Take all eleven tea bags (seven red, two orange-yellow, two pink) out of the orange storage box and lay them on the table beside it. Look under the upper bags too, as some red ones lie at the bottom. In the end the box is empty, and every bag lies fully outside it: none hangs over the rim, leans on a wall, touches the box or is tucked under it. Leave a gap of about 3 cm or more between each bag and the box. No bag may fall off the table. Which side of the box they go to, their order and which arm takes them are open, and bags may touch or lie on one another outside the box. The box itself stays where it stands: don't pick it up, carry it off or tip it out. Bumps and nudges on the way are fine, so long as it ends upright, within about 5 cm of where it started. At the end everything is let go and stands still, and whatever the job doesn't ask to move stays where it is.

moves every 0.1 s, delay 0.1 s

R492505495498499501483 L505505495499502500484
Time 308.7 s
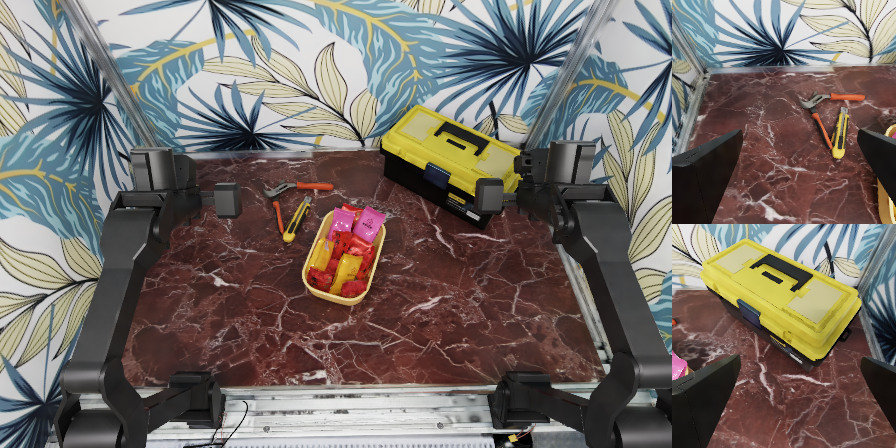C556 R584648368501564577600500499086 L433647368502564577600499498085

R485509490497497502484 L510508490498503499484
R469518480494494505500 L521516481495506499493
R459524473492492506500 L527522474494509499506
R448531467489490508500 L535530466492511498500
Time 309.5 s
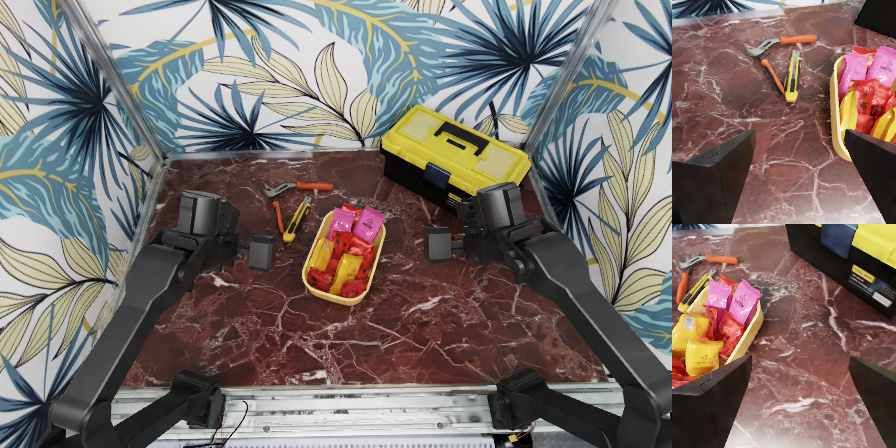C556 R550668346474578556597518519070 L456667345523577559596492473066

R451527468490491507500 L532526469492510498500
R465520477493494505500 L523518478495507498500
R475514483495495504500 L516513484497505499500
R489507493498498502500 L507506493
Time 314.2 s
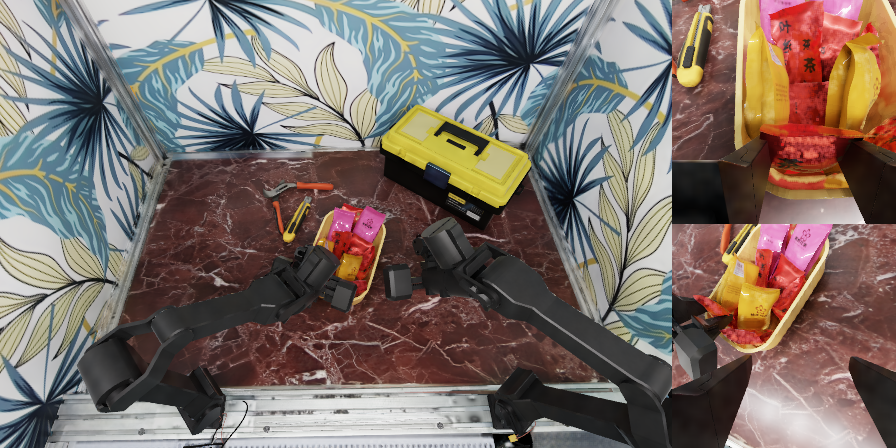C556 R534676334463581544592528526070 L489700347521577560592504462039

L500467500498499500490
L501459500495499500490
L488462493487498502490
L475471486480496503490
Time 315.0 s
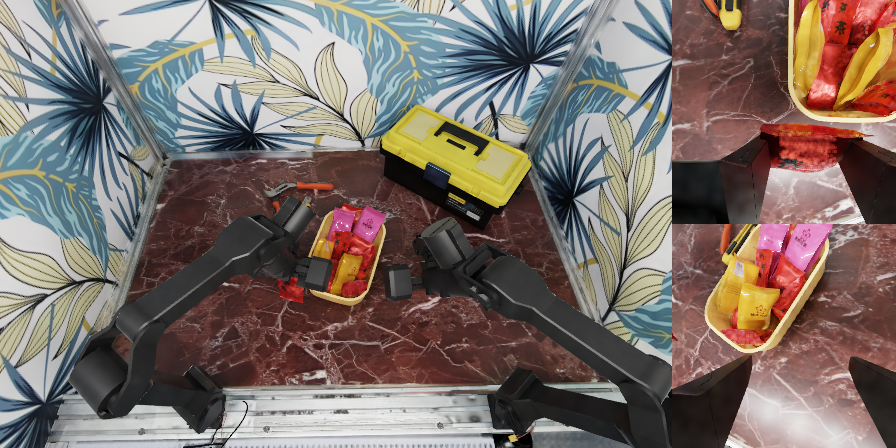C556 R534676334463581544592528526070 L470685337510599512597494475039

L455516475466493505490
L452520472469494504490
L452525472475495504490
L455526475480496503490
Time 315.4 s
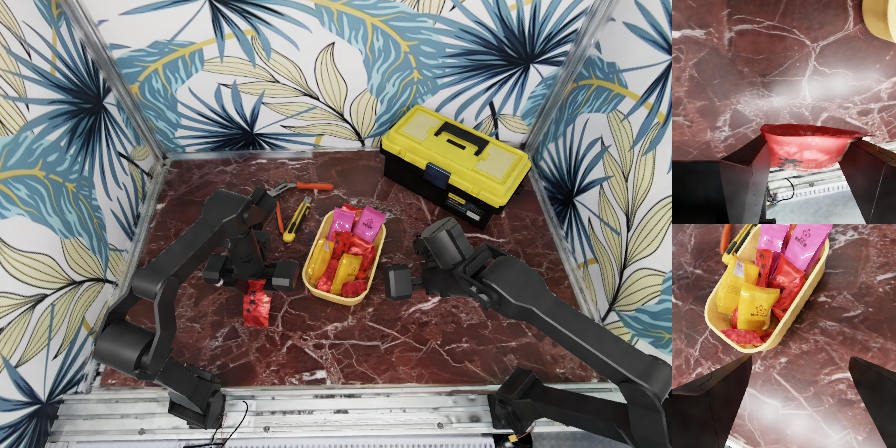C556 R534676334463581544592528526070 L451692326504595470599492487039

L467521482486498502490
L477516488490498501490
L490507494495499500490
L497502499
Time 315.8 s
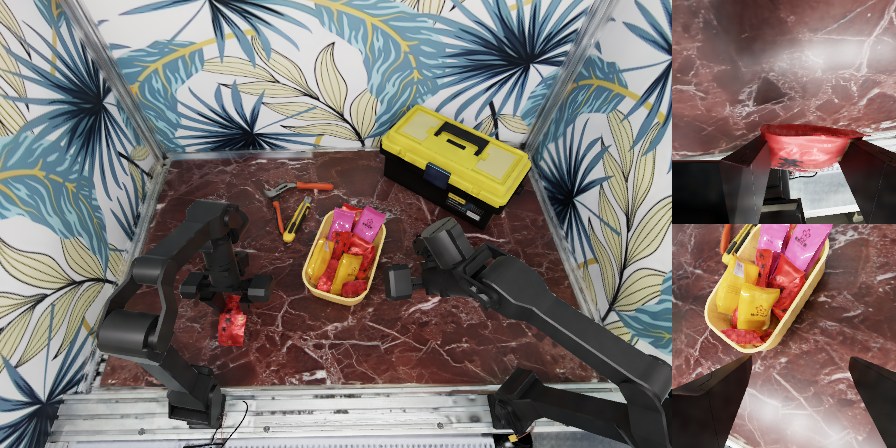C556 R534676334463581544592528526070 L441698321504590457599492492039

hold
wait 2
R493502501497501498509 L500505500
R487505502495501496509 L500511500
R474508504491501492505 L500517499
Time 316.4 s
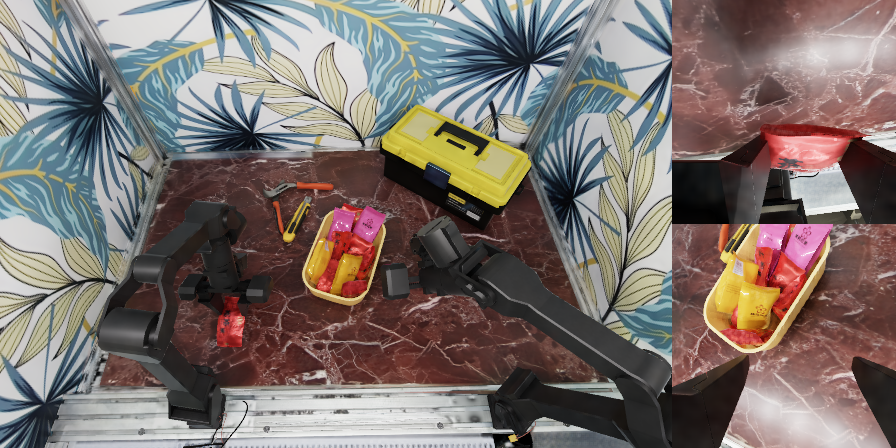C556 R531677335465584542593527524080 L441700321504590457599492491039

R465511505487501489500 L500519500
R456514506483502486500 L500516501
R453516507481503484500 L500512500
R462520506486503488500 L500511499
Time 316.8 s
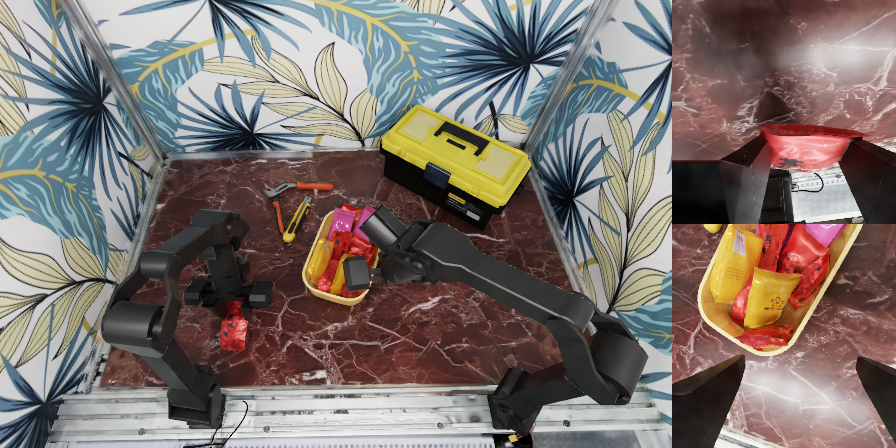C556 R515683337483596523598513517080 L441706321504590457599492491039

R472523504491502492500 L500510499
R485521504496501497500 L500510499
R492518502 L500509500
R498511501 L500505500
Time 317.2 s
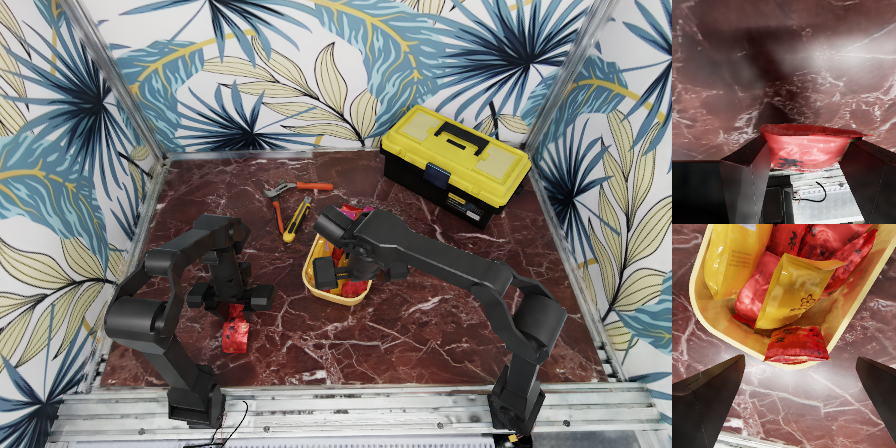C556 R508691338490598516599507515080 L441710321504590457599492491039

R500504500
hold
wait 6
R499507500
R498515502
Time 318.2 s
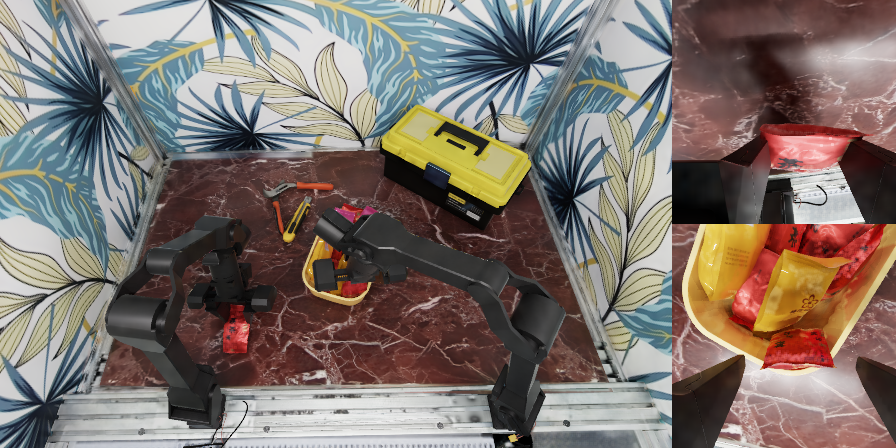C556 R508693338490598516599507515080 L441711321504590457599492491039

R498519502
R498519502
R499511501
R499504500
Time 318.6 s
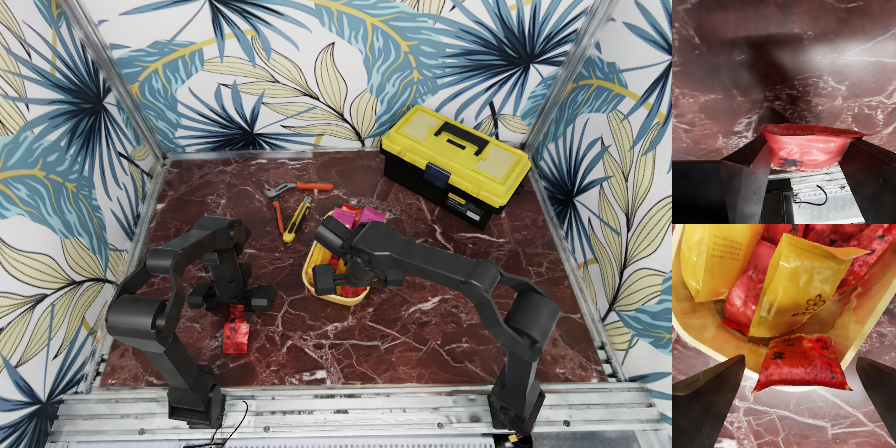C556 R507699339490598516599507515080 L441711321504590457599492491039

R500500500
hold
R500500501500500500460 L500500500500500500540
R500500501500500500460 L500500500500500500540
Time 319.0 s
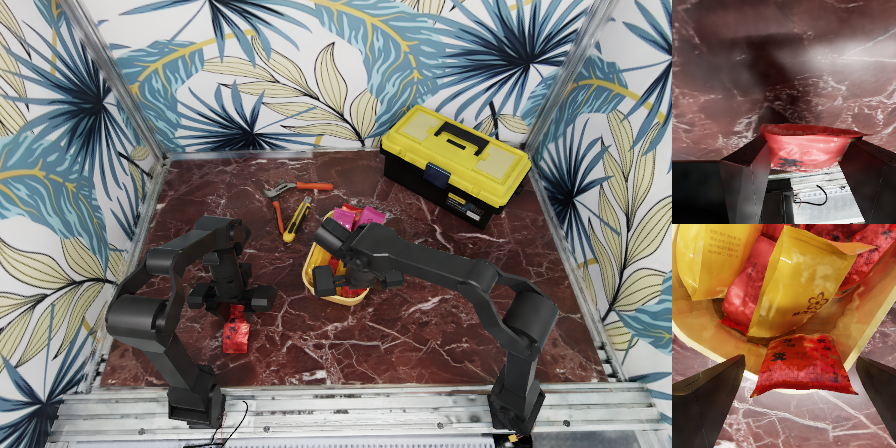C556 R507700339490598516599507515072 L441711321504590457599492491040

R500500501500500500460 L500500500500500500540
R499500500500500500460 L501501500500500500522
R500501500500500500461
R500500500501500500462
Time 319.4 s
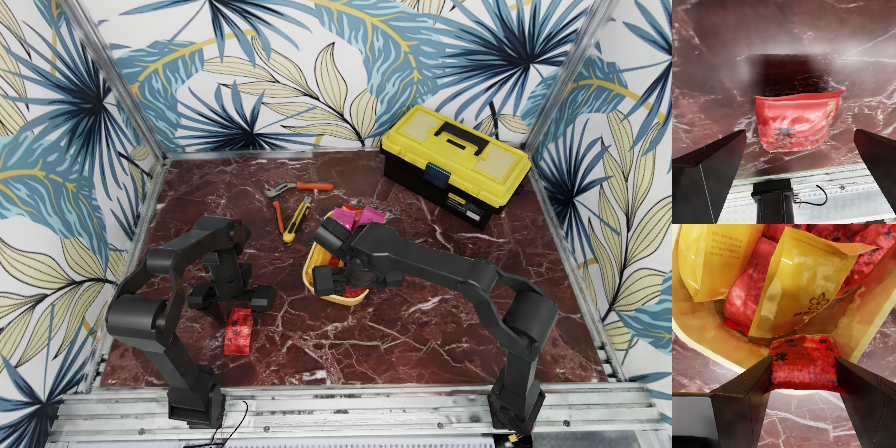C556 R507700339490598516599508515038 L441711321504590457599492491080

R501501500500500499463
R501501499500500500463
hold
hold
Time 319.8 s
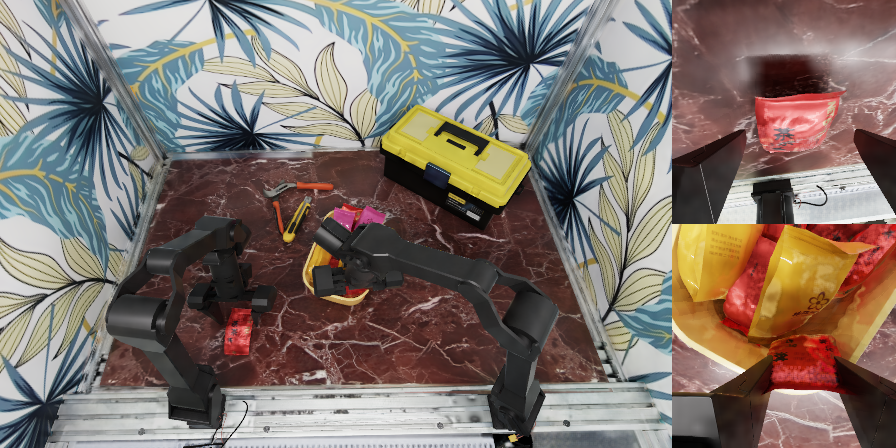C556 R507700339490598516599508515038 L441711321504590457599492491080

hold
hold
R500491500 L499493502
R501482500 L499486504
R500469500502500500490 L500476508
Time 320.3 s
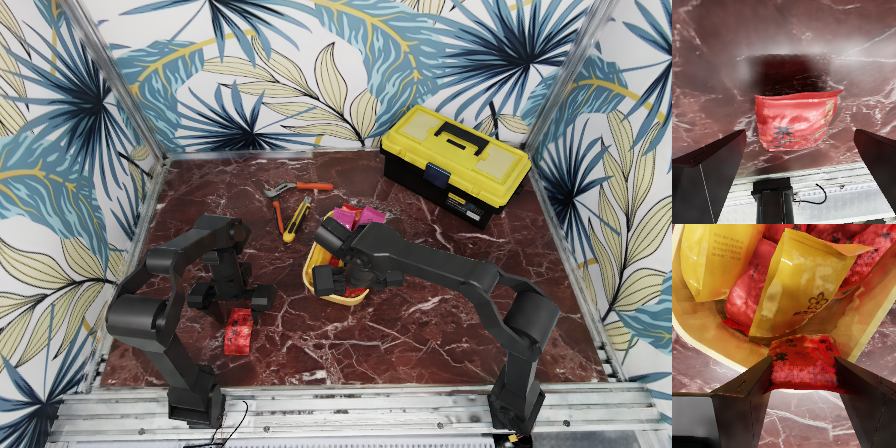C556 R507698339490598516599507515038 L441709322504590457599492491080

R501460499503500500490 L500469510
R514459502509500501490 L504461510509502498500
R528462504514500502490 L509457508518503496500
R547481508522500503490 L517462509526504493500
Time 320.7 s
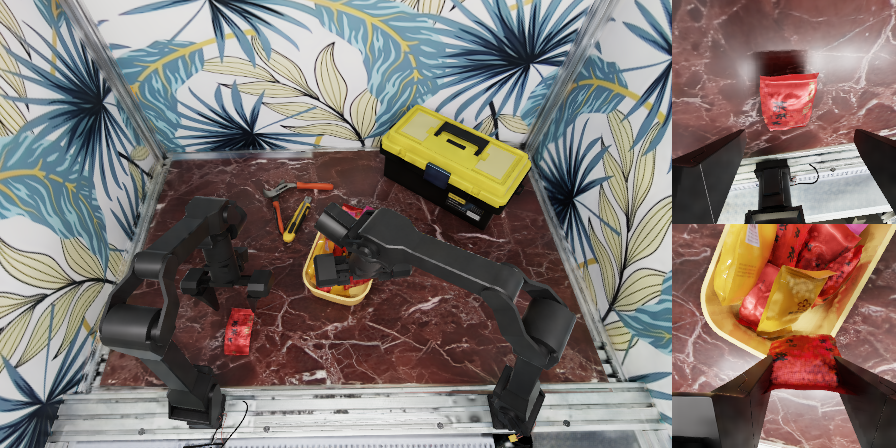C556 R512682339489596527599507515037 L443694326505594467599490488080

R559498510527500505490 L523470509528504492500
R565508513532500506490 L526476511530504492500
R565507512535500506490 L526479511531504491500
R565513511530502502490 L528481511532505491500
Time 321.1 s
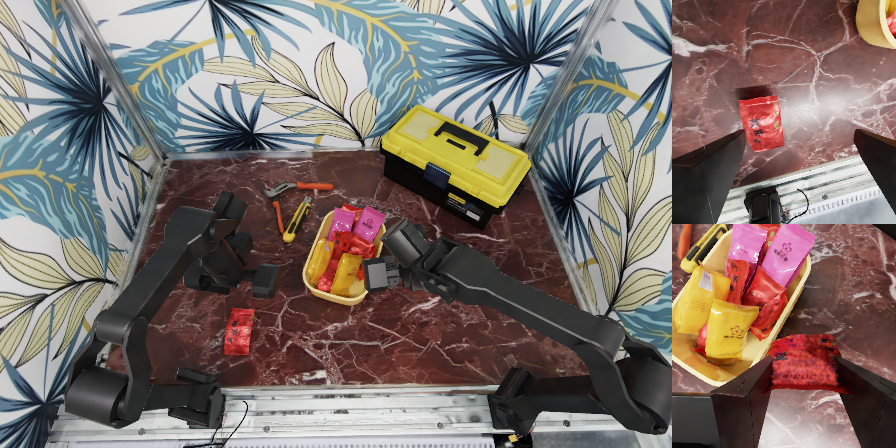C556 R537682344482575563598508519037 L453684329516599506596486477080

R565518511524504499490 L530480512532505491500
R557520509518505498490 L527483510527504492500
R549521507515504498490 L522485508524503493500
R534517505511503499490 L515489505517502495500
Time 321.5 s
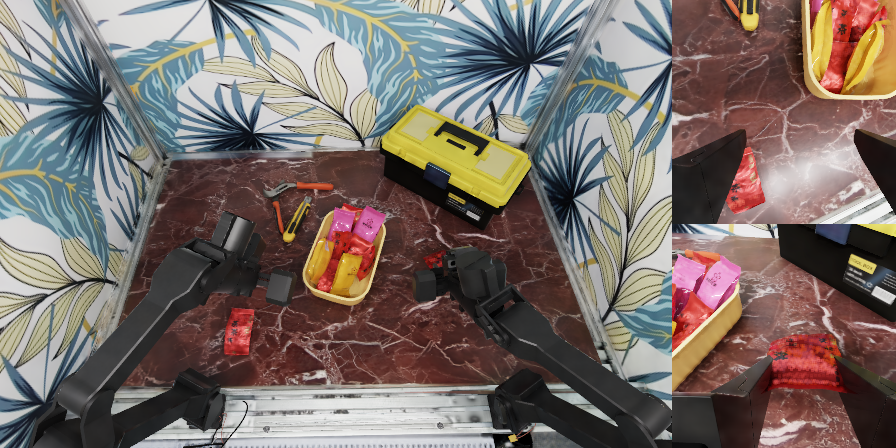C556 R561690348487556582599502514037 L463678333528587541593486466080

R525513503508503499490 L511492504512501497500
R511505502505501499490 L504495502506500499500
R504501501
hold
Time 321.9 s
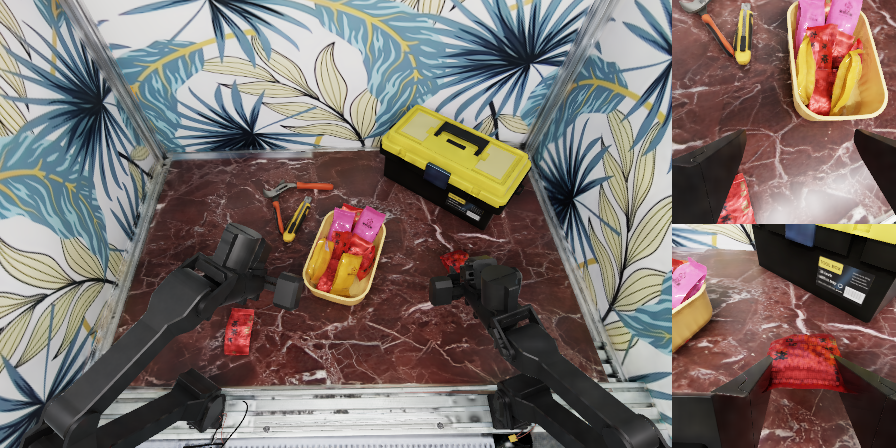C556 R567693349489549586599500513037 L466676334530581550592488464080

hold
hold
hold
R500506500 L506503508497501502475
R500510500 L513505516493501505475
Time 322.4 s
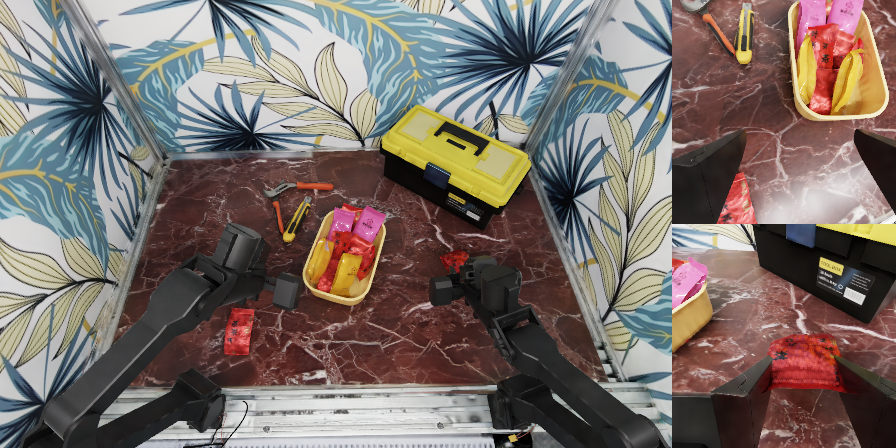C556 R567694349489549586599500513037 L467676335529582549593488464072

R500516500 L524509530487502511484
R500520500 L532513540483503515505
R500517501 L539516549479503517500
R499512501 L542517553477503519500
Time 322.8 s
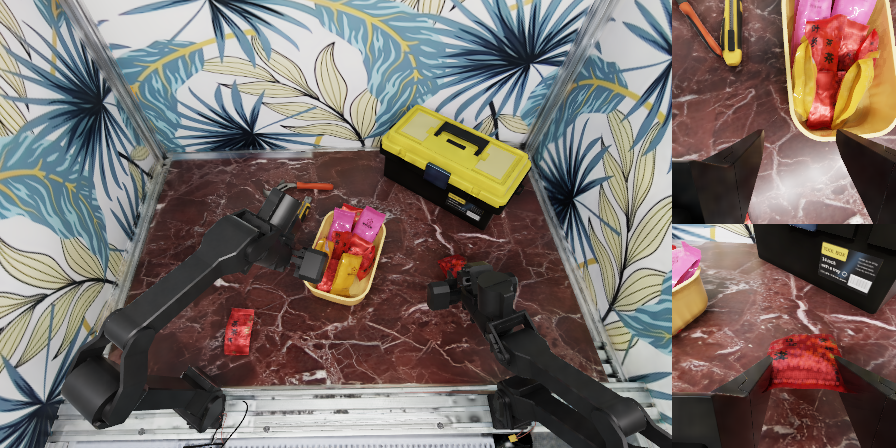C556 R567701349489549586599500513037 L479681350515595528593497462053

R500509500 L535518544480503517500
R500510499 L526519534483503515500
R500509500 L513522520489501509500
R500509501 L505524509495500504500
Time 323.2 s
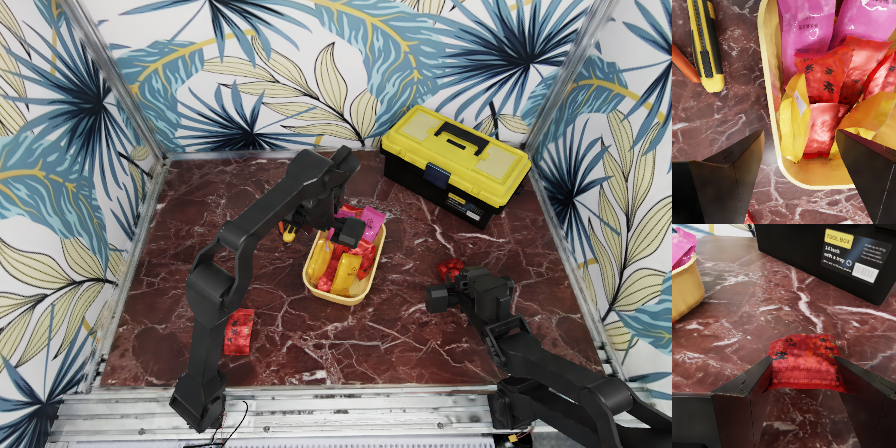C556 R567705349489549586599500513037 L490688364495600503591506459053

R500506500 L502514504
R500502500 L501505501
hold
hold
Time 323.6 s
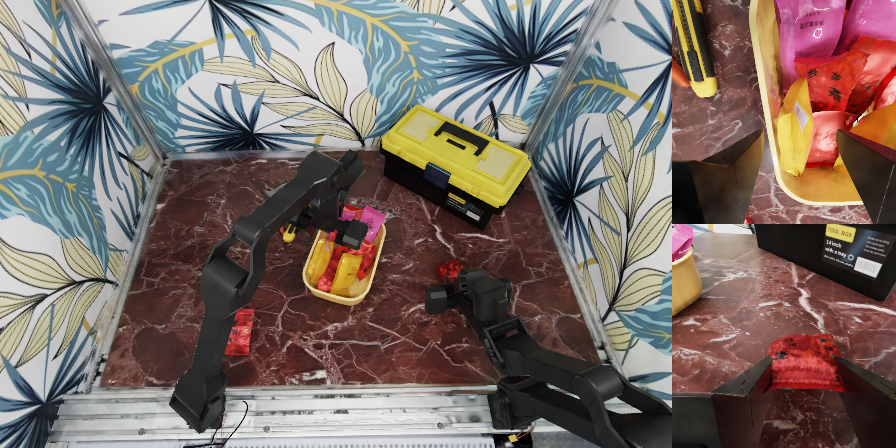C556 R567706349489549586599500513037 L490693365494600502591506459053

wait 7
L499508499
L498515497
L497520498
L498519499
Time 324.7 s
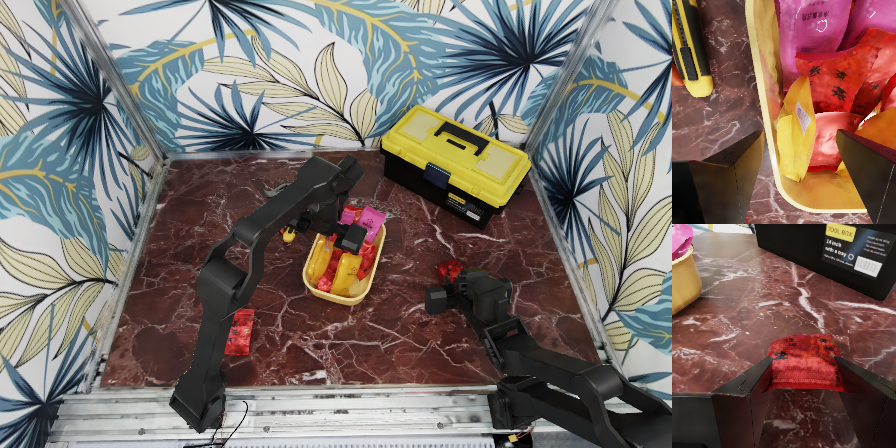C556 R567706349489549586599500513037 L489698364494600502591506459053

L499510502
L499503500
L500500500
hold
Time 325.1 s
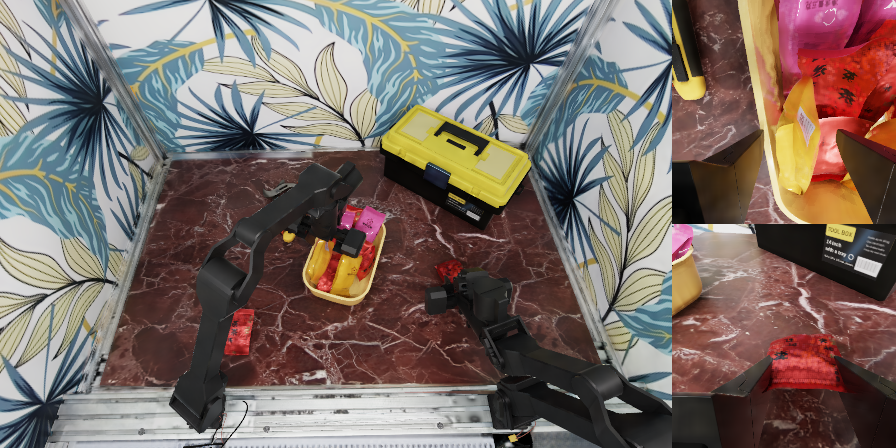C556 R567706349489549586599500513037 L489700364494600502591506459053

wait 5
R500500500500500500540 L500500500500500500460
R500500500500501500540 L501501500500500500460
R500500500500501500540 L500501500500500500460
R500500500500500500522 L499501500500500500479
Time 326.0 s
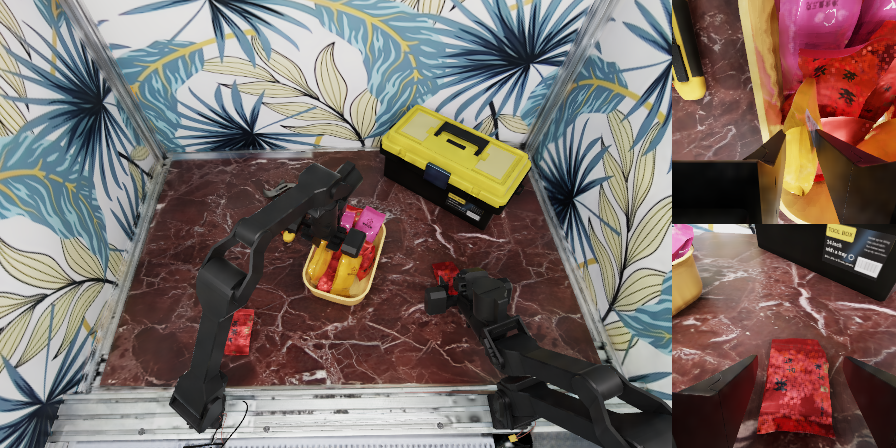C556 R567706349489549586599500513081 L489700364494600503591506459011

L500501500500500500488
L500501500499500500488
L500500500500500500488
hold
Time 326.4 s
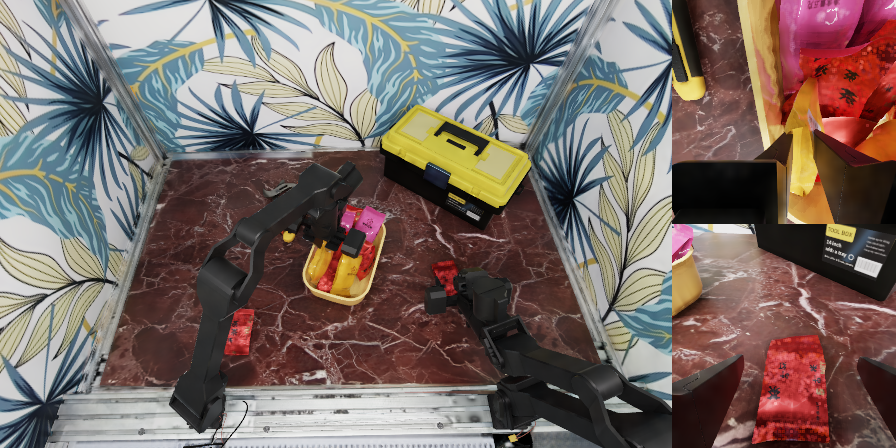C556 R567706349489549586599500513082 L489700364494600502591506459011

hold
hold
hold
R501498497 L500491502
R501495494 L501482503
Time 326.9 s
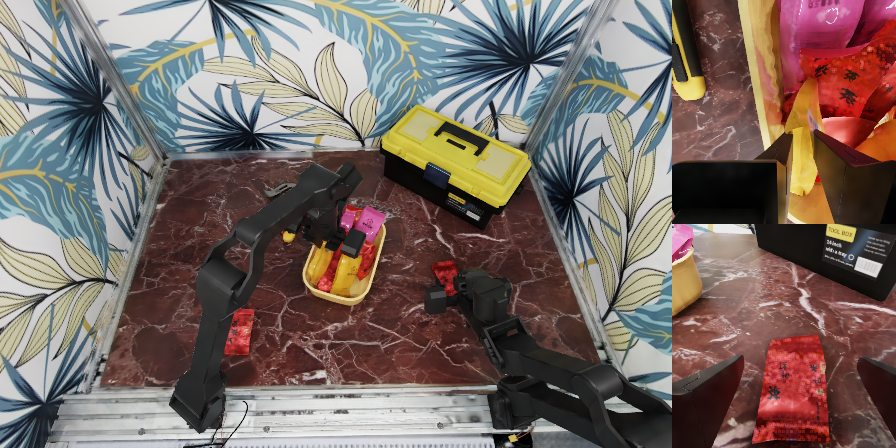C556 R567705349489549587599500513082 L490699365495600503591506459011

R501492489 L502471503502500498490
R502489486 L502464503504500497490
R501485485499500500500 L501451503509499493490
R499481485 L500441502512499490490
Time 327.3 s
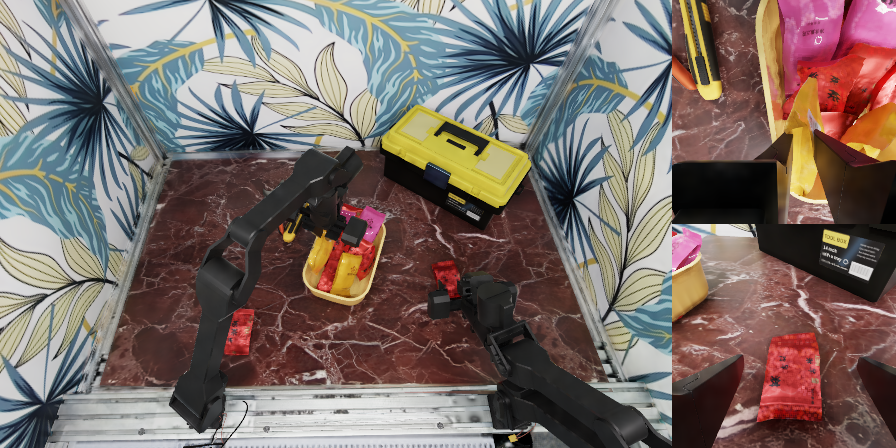C556 R567702344489549586599500513082 L490688366497600507591505459011

R496475490496498502500 L479455488507496491490
R493472493493497502500 L459473475502495494490
R484470495491496503500 L446492467496494497490
R476473495491496503500 L443502465494495499490
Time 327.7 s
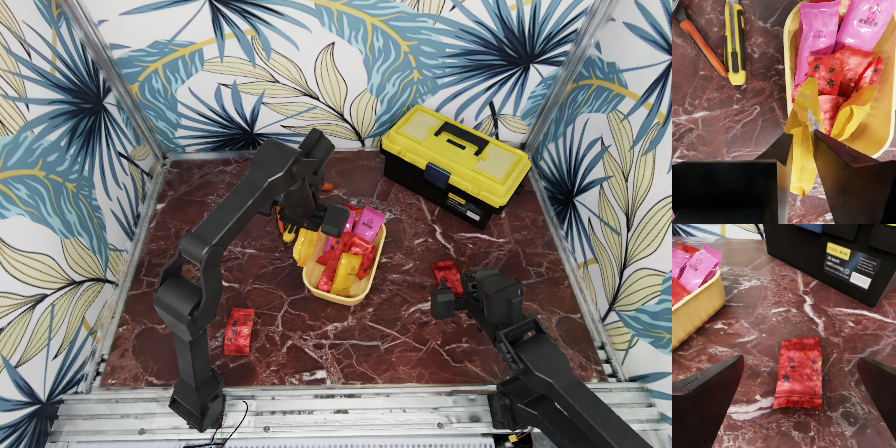C556 R564690340485556581599503516082 L477672359507599514594498465011

R470477494487495506500 L442507462492494500490
R466481493483493507500 L441508462491494501490
R464484493482493507500 L443513463489494501490
R463485493484493506500 L444518463487494501490
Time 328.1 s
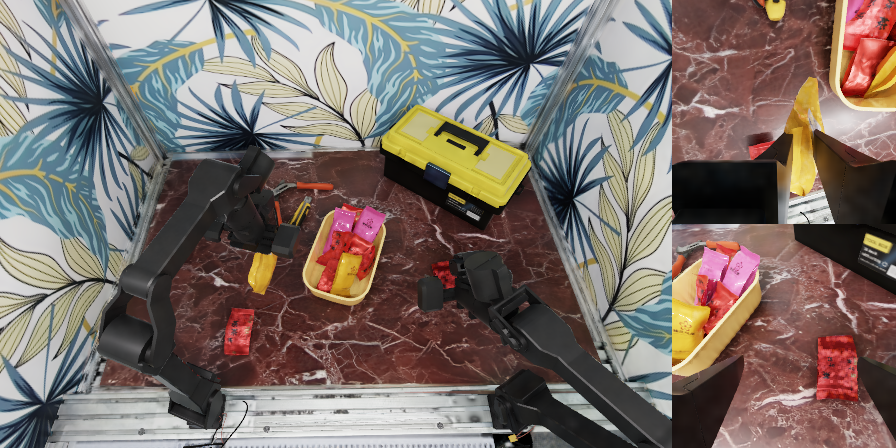C556 R551682338474570566596515522082 L453675344506600502596495474011

R467488493486494504500 L446524464485495501490
R470489494488495504500 L448530466484497501490
R476491495490496504500 L455533470483497501490
R479492496491496503500 L461531474484498502490
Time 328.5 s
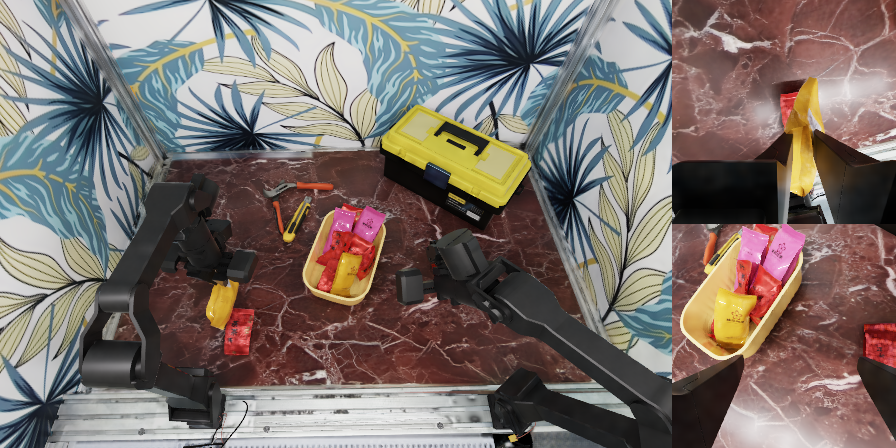C556 R539678336466578552594525525082 L433685330506598481598490481011

R485494497494497502500 L473523481488498502490
R489496497496498502500 L481516488492498501490
R494498498 L491508495496500500490
R498500499 L497503498
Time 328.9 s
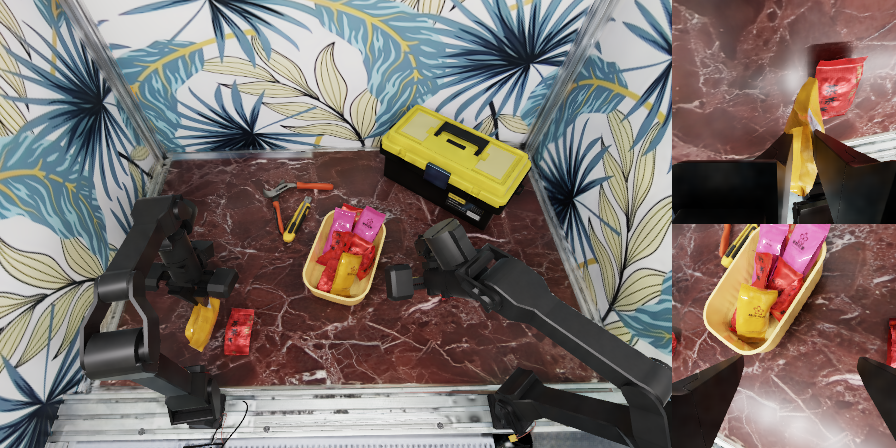C556 R534676335463581546592529525082 L424693325506595469598489485011

hold
hold
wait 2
R492504504494501500494 L500505499
R485510508489502500494 L500510500
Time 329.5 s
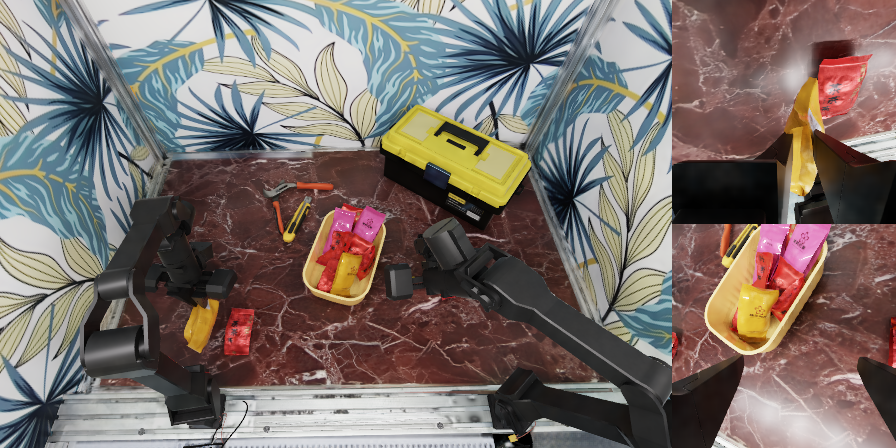C556 R533677335463582544593529525080 L424693325506595469598489485011

R472518515480504500500 L500516501
R462525520472505500500 L500520501
R452530525465506500500 L500517500
R448532527462507500500 L500512500
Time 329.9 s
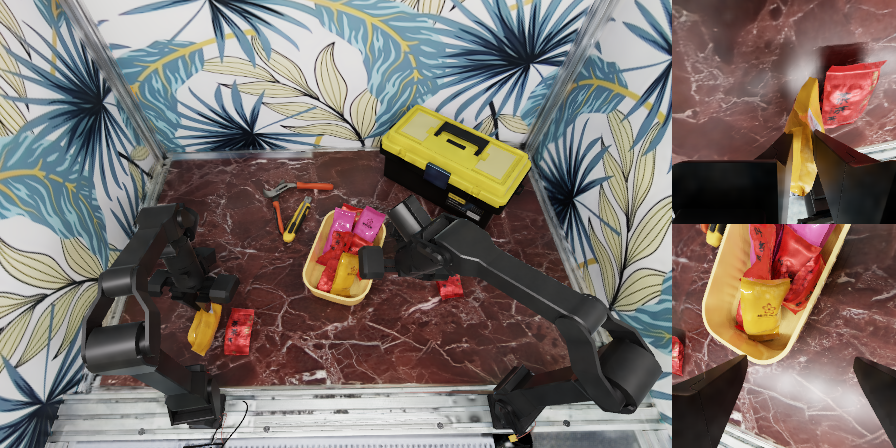C556 R519687343466593514594534506077 L424700325506595469598489485011

R458530520470505500500 L500509501
R470526514480504500500 L500510500
R481523507491502500500 L500510500
R487522503 L501509500
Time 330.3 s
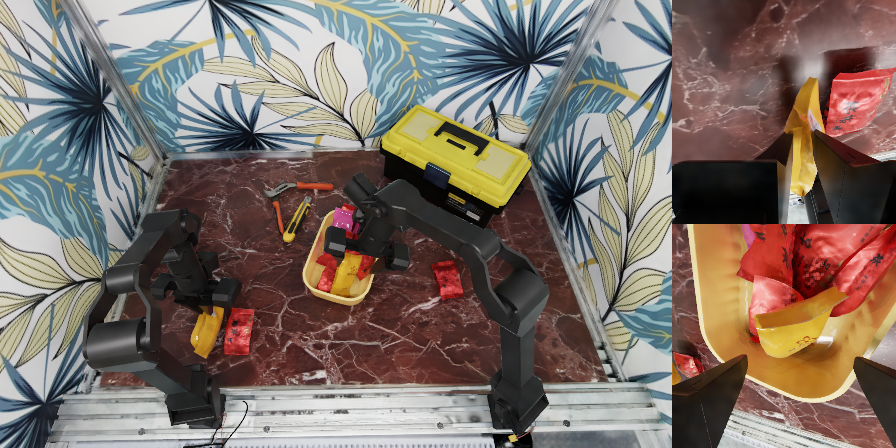C556 R506698348466593487594532489077 L425704325506595469598489485011

R494513500 L500505501
R498505500
hold
hold
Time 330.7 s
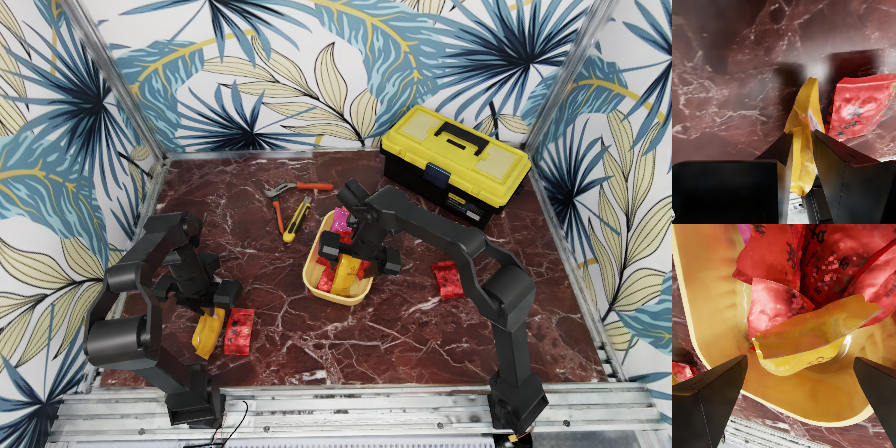C556 R504702348466593487594532489077 L425705325506595469598489485011

R498506501
R496514500
R494518499
R493518499
R496511500
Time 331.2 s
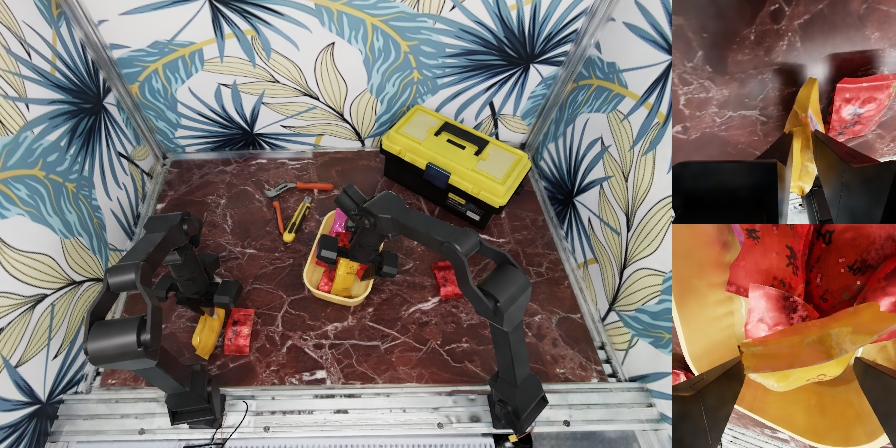C556 R502707348466593487594533489077 L425705325506595469598489485011

R499505500
hold
hold
R500501500500500500460 L500500500500500501529
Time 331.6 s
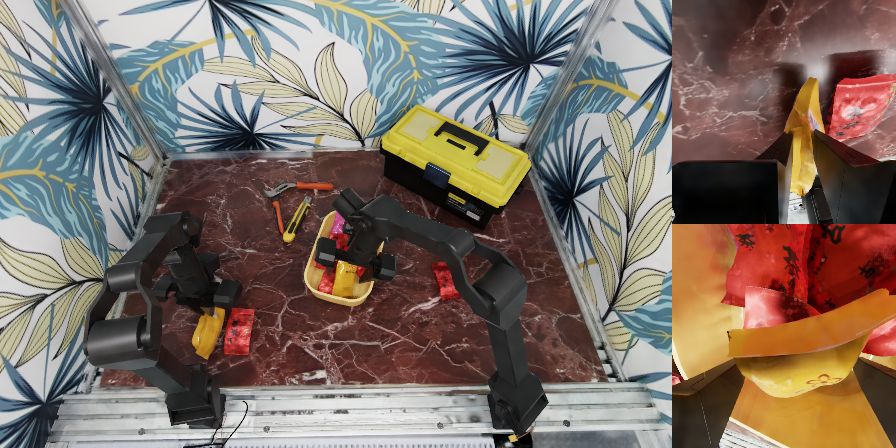C556 R502709348466593487594533489076 L425705325506595469598489485011

R500501499500500500460 L500500500500500500529
R500501500500500500460 L500500500500500500525
R500501500500500500460
R500500500500500500466
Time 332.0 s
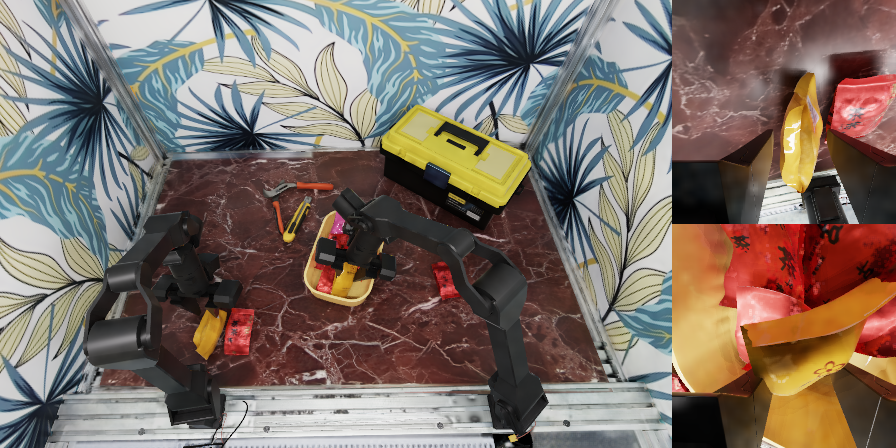C556 R502709348466593487594533489034 L424705325505595469598490485039

R499500499500500500466
R500500500500500500467
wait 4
R501491502 L500494501
R502482504 L499487503
R502469505499499499490 L500477505
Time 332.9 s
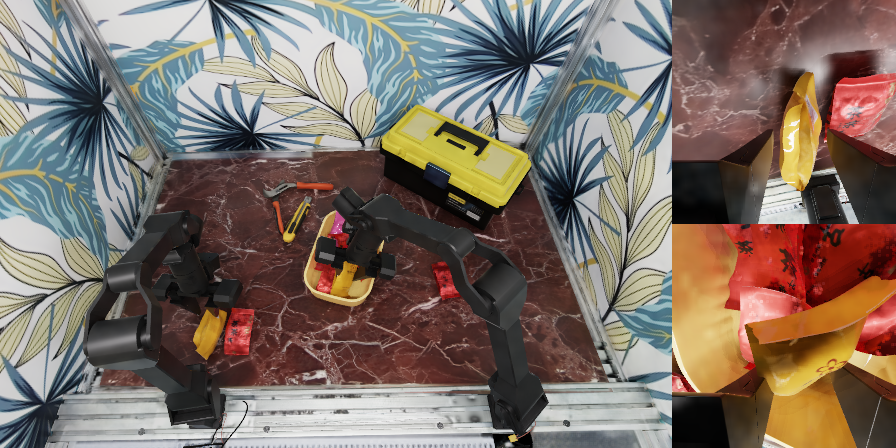C556 R502706349467593487594532488033 L424703325505595469598490484039

R503460504 L500470507
R518461494496499497490 L505463506507500498500
R534467482492499494490 L509460505513501496500
R548484471490498492490 L524465506517502495500
